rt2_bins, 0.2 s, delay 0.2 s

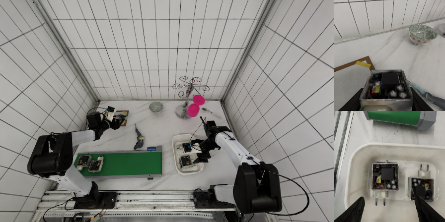R 203 -213 105, -8 49 -87, 99 16 0, 77. L 463 271 108, 78 -42 -46, -45 -89 4, 59. Camera -54 -65 800, 65 0 -76, 0 -100 0

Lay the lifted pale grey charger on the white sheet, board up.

0 128 128 128 128 127 128 43 142 141 124 127 130 142 132
